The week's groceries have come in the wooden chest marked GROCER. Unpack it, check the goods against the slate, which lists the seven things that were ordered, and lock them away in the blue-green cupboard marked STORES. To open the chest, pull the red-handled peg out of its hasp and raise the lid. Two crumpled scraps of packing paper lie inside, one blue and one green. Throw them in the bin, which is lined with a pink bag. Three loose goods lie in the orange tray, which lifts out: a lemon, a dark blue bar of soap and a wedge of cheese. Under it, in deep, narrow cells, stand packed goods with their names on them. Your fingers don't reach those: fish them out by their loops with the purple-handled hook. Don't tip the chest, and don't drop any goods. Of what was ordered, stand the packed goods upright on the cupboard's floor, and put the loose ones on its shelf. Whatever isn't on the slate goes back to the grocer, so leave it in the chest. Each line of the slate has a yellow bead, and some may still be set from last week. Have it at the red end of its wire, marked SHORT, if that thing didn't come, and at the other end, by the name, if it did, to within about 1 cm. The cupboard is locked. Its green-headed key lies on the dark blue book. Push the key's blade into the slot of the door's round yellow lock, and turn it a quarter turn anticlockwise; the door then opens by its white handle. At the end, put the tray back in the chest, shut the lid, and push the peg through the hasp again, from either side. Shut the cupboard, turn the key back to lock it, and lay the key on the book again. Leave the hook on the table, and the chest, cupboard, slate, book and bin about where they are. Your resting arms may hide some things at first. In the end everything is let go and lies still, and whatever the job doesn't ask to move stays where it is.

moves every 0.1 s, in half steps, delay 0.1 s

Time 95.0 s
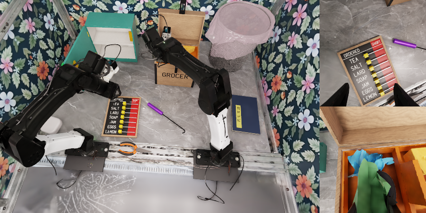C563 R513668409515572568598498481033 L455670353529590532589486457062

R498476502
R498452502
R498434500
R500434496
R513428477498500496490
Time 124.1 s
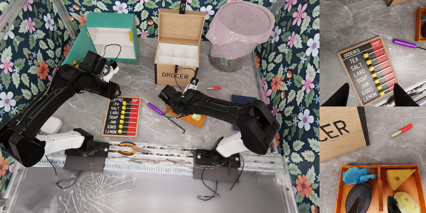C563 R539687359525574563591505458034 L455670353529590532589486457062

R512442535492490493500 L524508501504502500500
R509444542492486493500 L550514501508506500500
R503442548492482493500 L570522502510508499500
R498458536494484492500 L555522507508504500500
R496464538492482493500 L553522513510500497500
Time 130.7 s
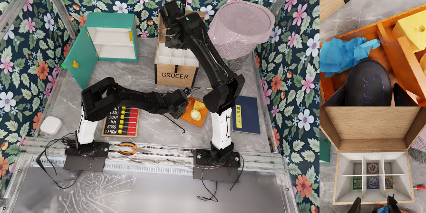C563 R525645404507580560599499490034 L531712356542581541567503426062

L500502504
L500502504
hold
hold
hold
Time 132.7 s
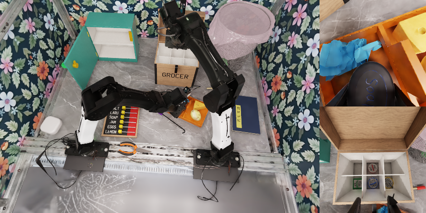C563 R525645404507580560599499490041 L531712357543582539566500425055

R500498500500500500509 L498434498
L498412498
L488388499502498496500
L476374499506494494500
L466378498506494494500
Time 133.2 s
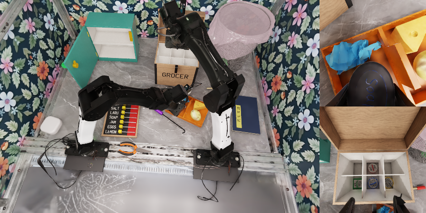C563 R525645404507580560599499490050 L529703357541583538566501425055

L447404515508486496500
L434430536510480495500
L419450553512474497500
L430468540510478499500
L432470540512478497500
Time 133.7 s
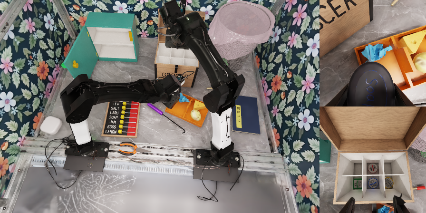C563 R525644404507579561599499490050 L518692363539581544573502431055

L432464542514478495500
L423460551516474493500
L443456548515478491500
R509514475500490498500 L447452547517478491500
R517526451498480498500 L443454548517478491500
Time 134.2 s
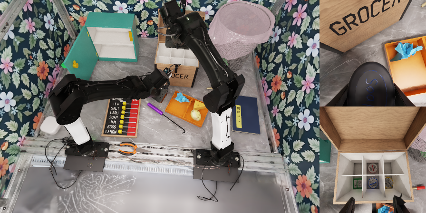C563 R525645403507580560600499490050 L506691370534579551580505440055

R524532432500472498500 L429456554517476491500
R511502457508476504500 L441460548518478493500
R502498468512474505500 L445458547520480493500
R500512468508470504500 L443456548520480493500
R509538451502466500500 L431456552520478493500
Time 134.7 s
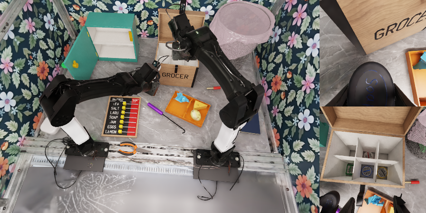C563 R531651390500581558600497504050 L495688378529576559587506451055

R504524466502472500500 L443456548518480493500
R500520470504472502500 L445454547520480493500
R498522470504468502500 L445456547520480495500
R505540458500466498500 L431456552520478495500
R502528468500472500500 L443456546520480495500
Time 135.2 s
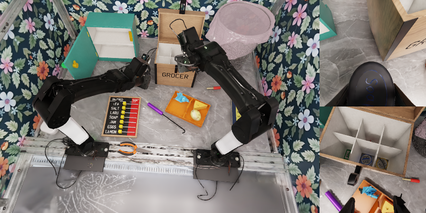C563 R535658380492583555598495521050 L483686388521572566593506463055

R496526474502470500500 L443454546520480495500
R496532474502468500500 L443454548522480495500
R502544466498464500500 L433452554522478495500
R498534474500472500500 L445454543520480495500
R495530478500470502500 L447452543520480495500
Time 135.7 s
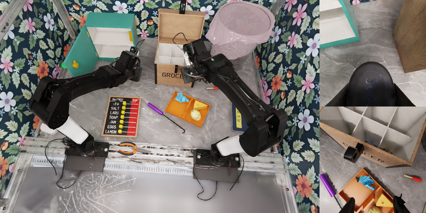C563 R538664373485585551593495536050 L470683397513568572597507476055

R493536478500468500500 L445450545522480495500
R496546474496464500500 L433446556524476493500
R495538480498470500500 L445448547522480495500
R491536483498470500500 L447448547522480495500
R489540483498466502500 L447446551522480495500
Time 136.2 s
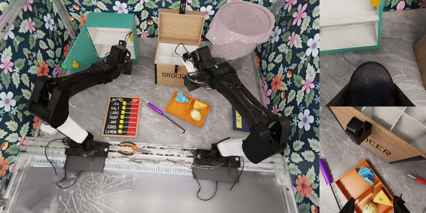C563 R539670369479586546586495550050 L459681405505564577599506488055

R493548480496464500500 L438442562524476495500
R493540484496470502500 L449446555522480495500
R487540487496468502500 L453446559522482497500
R485544491496466502500 L450448561522480497500
R487552489494466500500 L440448568522476497500
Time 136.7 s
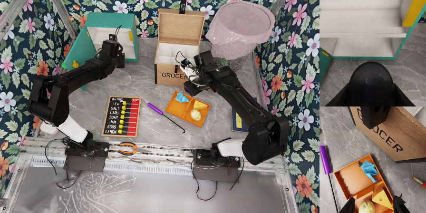C563 R539676366472588539577496564050 L448677413497559580600505500055

R487548489494470500500 L452448559522480497500
R486548493492472500500 L461450550520482497500
R486546495492474502500 L467450546520484497500
R488546495492478502500 L467452544520484497500
R488544493492480502500 L466454540518484497500
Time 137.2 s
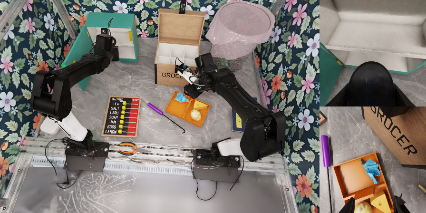C563 R539682366468589533568497573050 L439674421489556582599504510055

R488538493492482502500 L472456536518486497500
R488536493492484502500 L480456531518488497500
R490534493492486500500 L482458529516490497500
R491534491492488500500 L482458529516490497500
R491534491492488502500 L482458529516488497500
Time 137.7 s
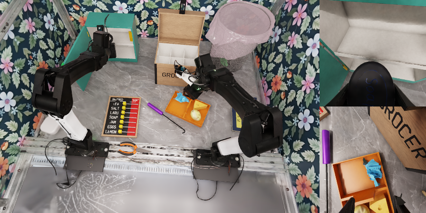C563 R538685366467590530563497578050 L435673424486554583599504514055

R491532491492488502500 L482460527516488497500
R493530488492490502500 L487462523516490497500
R493528488492492502500 L491462521516492497500
R493526488492494502500 L493462518516492497500
R493526488492494502500 L495462516514492497500
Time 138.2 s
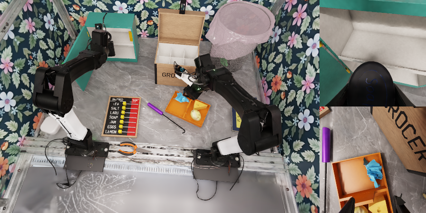C563 R538686366466590529560497580050 L434673425485553583599504516055

R493526488492496502500 L495464516514492497500
R495522488492496502500 L495464516514494497500
R496512492 L497468514512494497500
R496502498 L496478508508496498500
L498488504
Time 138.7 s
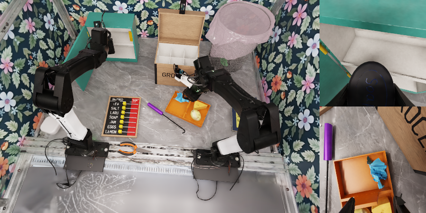C563 R537689365464590525558501581050 L433669428483549585598502519055

hold
hold
hold
R488518505502492500534 L495502522
R475536512502482502534 L493502543
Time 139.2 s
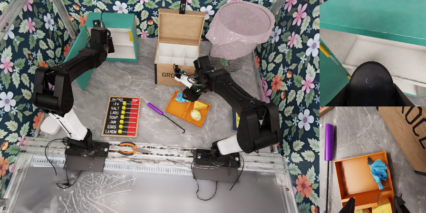C563 R537689365464590524558501581066 L433668428482548586598501520055

R463552516502474502518 L488504561
R459556519504470504500 L490508563
R459544517506472506500 L494510560496506500500
R463534512508476506500 L497510552496508500500
R471522510508482506500 L500514538494508502500
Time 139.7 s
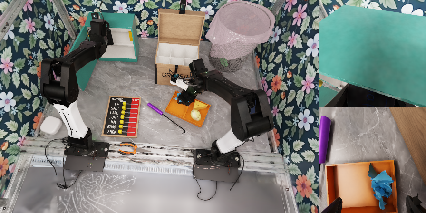C563 R532700368460590518547503588083 L429667442480546587597499523055

R478518505506486504500 L504522528492508502500
R484516501504490504500 L504514526496508500500
R488516499502494502500 L502506526498506500500
R490516497 L501504522500506500500
R490516497 L505508516500506500500
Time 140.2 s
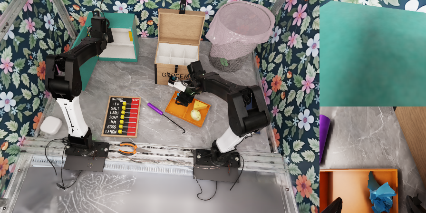C563 R530704369458589519542501591083 L428670447480548585597501523055

R490516497 L507514510498508500500
R492518494 L506520508498508500500
R492518494 L506522508498508500500
R492512494 L506518506498508500500
R492506494 L508514504498508500500
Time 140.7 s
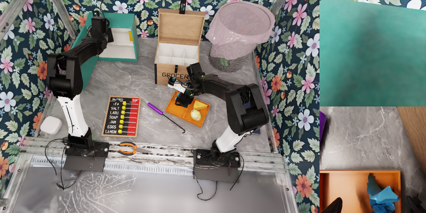C563 R530707369458589519542501591083 L428672449480548586597500523055

R492502496 L508512502498508500500
R492502494 L508510500498506502500
R492502493 L508512500496506502500
R494502492 L508512500496506502500
R496504494 L508512500496506500500
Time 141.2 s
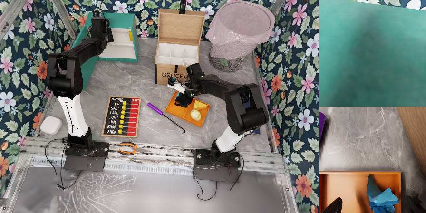C563 R529707369458589519542501591083 L428672449481548586598500522055

R498502496 L506510500
L504508498
L502504498
L500504498
L498504498
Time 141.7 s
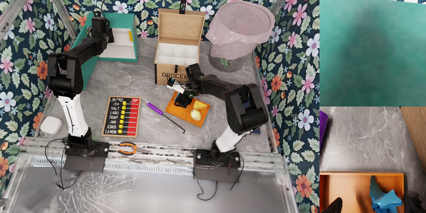C563 R529707368458589518541501591083 L429673449483548586598500520055

L498504498
L498504498
L498504498
L498504498
L498504498
L498504498
L498504498
R500502500500500500470 L500504498
R500502500500500500470 L500504498
R500500500500500500483 L500504498
L500504498
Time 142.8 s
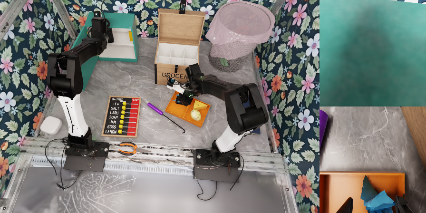C563 R529707368458589518541501591054 L429673449483548586598500520055

L500504498
L500504498
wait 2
R500504500
R500510502
R500512500
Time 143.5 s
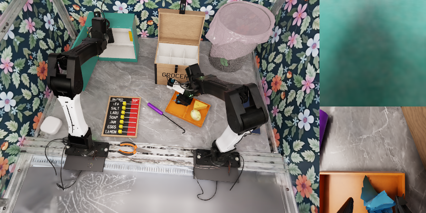C563 R529707368458589518541501591054 L429673449483549586598501520055

R500516500
R500518502
R500514502
R500508502
R500502504
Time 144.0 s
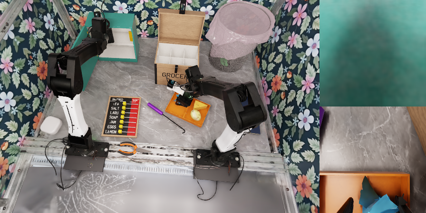C563 R529710368458589518541501591054 L429673449483549586598501520055

hold
hold
R500502502500500500460
R500502502500500500460
R500502500500500500466
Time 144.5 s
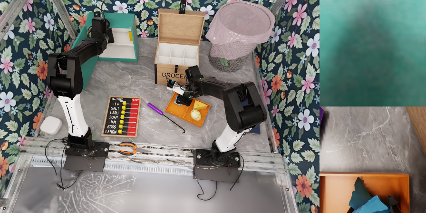C563 R529710368457589518541501591024 L429673449483549586598501520055

R500500500500500500477
R500500500500500500478
R500500500500500500478
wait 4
R500480500 L500500500500500500518
R500458500 L500500500500500500518
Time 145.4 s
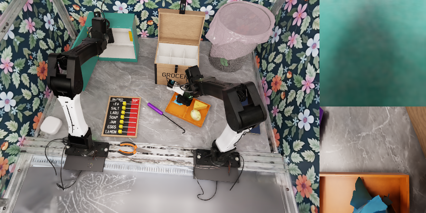C563 R529710368457589518541501591024 L429673449483549585598501520061

R500438500 L500498500500500500512
R500416502
R500396504506504502490
R502390498506506502490
R504408494504506502490
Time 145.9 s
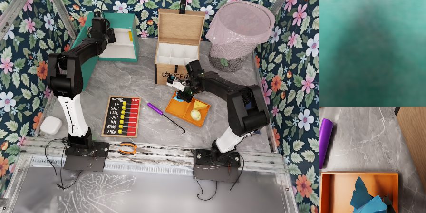C563 R529698369457588520541500591024 L429673449483549585598501520072

R505412490504516504490 L506494472
R505412488506524504490 L513490443
R505410490512534507490 L519482419
R506406498520542507490 L522470408
R512416505522546507490 L539468413502504500500
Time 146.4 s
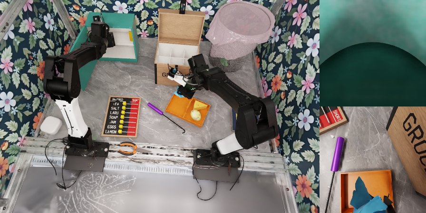C563 R528683367455585529551497586024 L430675439482551584598502520072

R518428507518546507490 L549468419502506500500
R523444511516542505490 L548470429
R527446516516540505490 L554478431500506502500
R529442520516538505490 L556486432496506502500
R534434524518536505490 L560492430494508502500
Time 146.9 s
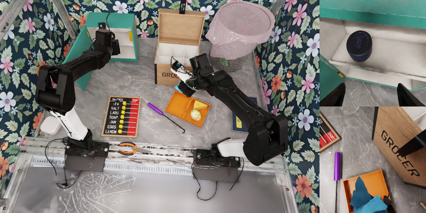C563 R530674367460580544567493574024 L441672425487551585599503513072

R527442522516530505490 L543492447496504502500
R532428530518528505490 L541494445496504502500
R540416538520530505490 L545496441494506502500
R549402543522532507490 L558498430492508502500
R544418535520528505490 L543492443494506502500
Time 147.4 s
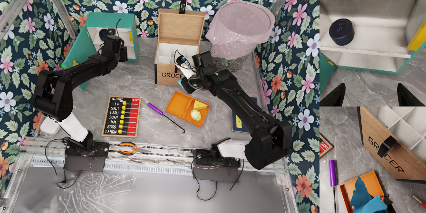C563 R534666371464577553576492564024 L453673415493554584600504505072

R548420533518526505490 L541494445494506502500
R550422535518526503490 L543500441492506502500
R559410543518528505490 L552504433490510505500
R546424535516522503490 L543502443492508502500
R546430535514520503490 L539502446492508502500
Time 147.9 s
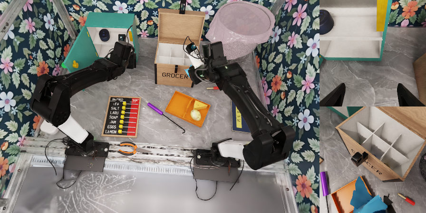C563 R541654377469571563584490553024 L465673406500558582600505496072

R550436537512520501490 L543504443490508505500
R557430545512520503490 L556506436490512505500
R544436535512516503490 L543500447492510504500
R540434534512512503490 L539498452492510502500
R542434533512512501490 L543496451492510502500
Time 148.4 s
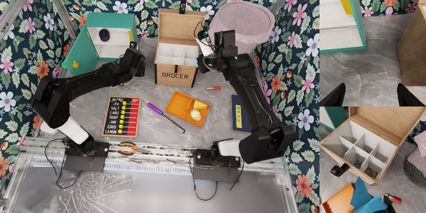C563 R549647384474569568589490544024 L475676397506563578599507487072

R551426541512512501490 L559496444490514503500
R544438531512510501490 L551490457494512500500
R542440530512510501490 L550490461494512500500
R544440531510510501490 L553500457492512502500
R553430543512512501490 L569506446488516503500
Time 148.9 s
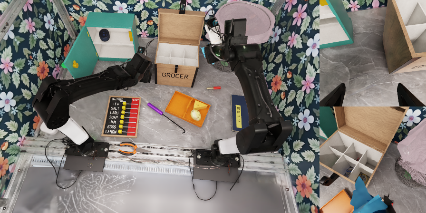C563 R557639391477567571592491538024 L485676388513566574597506477072

R544438533512510499490 L555508457490512503500
R542442530512510499490 L552512459490510505500
R544444531512510499490 L553514455490512505500
R555436543514514501490 L571514446488514503500
R548444533514512499490 L553512457490512503500
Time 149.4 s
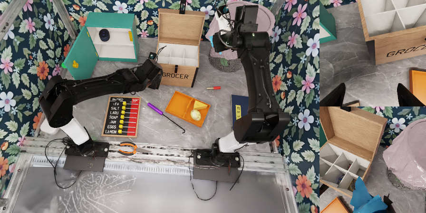C563 R565631399481563575595491531024 L498678379521569569594506466072

R546448533512512499490 L551512457490510503500
R546446535514514501490 L555514453490512503500
R557438547516516501490 L571516444490514503500
R550448535514516501490 L555514453490512503500
R548450537514518503490 L551514455490510505500
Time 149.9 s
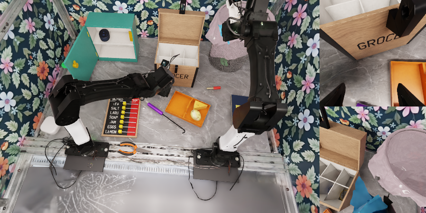C563 R574625408486560579597490524024 L511681371526572564590505457072

R550452539514520503490 L553514451488512505500
R561448550516524505490 L568516440488516505500
R554454537514522503490 L551518449490512505500
R556460539516524503490 L549520449488512507500
R559458543518526503490 L551520447488512507500
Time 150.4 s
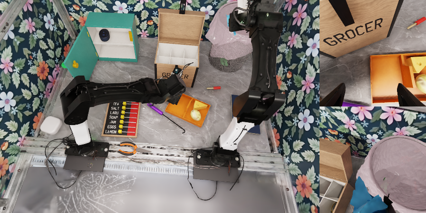C563 R580623416490557581598493517024 L521683363530575559587504450072

R572452556522530503490 L564518438486516507500
R563452548522528501490 L549518445488514507500
R563454548524530501490 L545520445488514507500
R563454550526532502490 L547522445489514509500
R572450558528534502490 L558522438489516509500
